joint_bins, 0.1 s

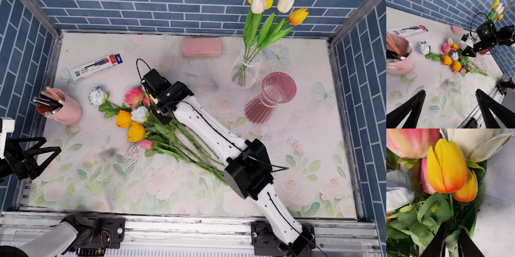R joints 45 148 135 -62 1 0, 399 85 34, 19 17 -97, 70 -72 1, 16. L joints 52 82 63 -81 56 67, 236 380 196, 59 -59 -54, -35 -80 49, 92. Camera 146 -9 747, 26 0 -96, 3 -100 1

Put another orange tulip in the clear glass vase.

128 128 128 128 128 128 42 128 128 128 128 128 128 255
